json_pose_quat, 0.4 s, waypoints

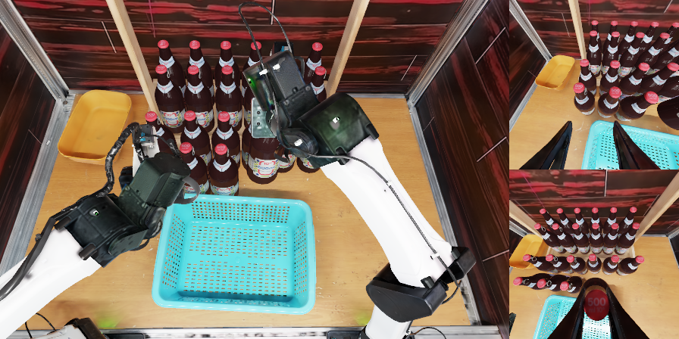R 391 -69 372, 73 8 -68, 7 -100 -5, 29. L 316 155 282, 81 11 -57, 13 -99 -1, 56. Camera -7 -12 867, 48 -4 -88, -1 -100 3
{"right": {"position": [0.391, -0.069, 0.372], "rotation": [0.036, -0.917, -0.022, -0.397], "gripper": 0.029}, "left": {"position": [0.316, 0.155, 0.282], "rotation": [0.034, -0.885, -0.055, -0.461], "gripper": 0.056}}

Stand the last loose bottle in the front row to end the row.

{"right": {"position": [0.402, -0.079, 0.375], "rotation": [0.005, -0.907, -0.001, -0.421], "gripper": 0.000}, "left": {"position": [0.317, 0.155, 0.288], "rotation": [0.033, -0.881, -0.057, -0.468]}}
